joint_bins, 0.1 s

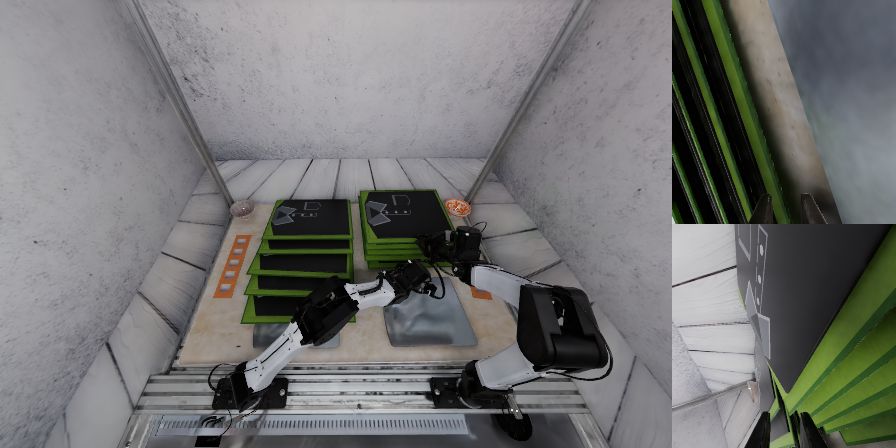R joints -2 93 47 16 -30 78, 443 -239 136, 77 46 -44, -41 -18 -90, 21. L joints -61 143 105 -7 -27 67, 378 -195 22, 72 -32 -61, -55 28 -79, 15. Camera -59 61 801, 66 0 -75, 0 -100 -1

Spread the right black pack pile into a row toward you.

128 128 128 128 128 128 57 128 128 128 128 128 128 41
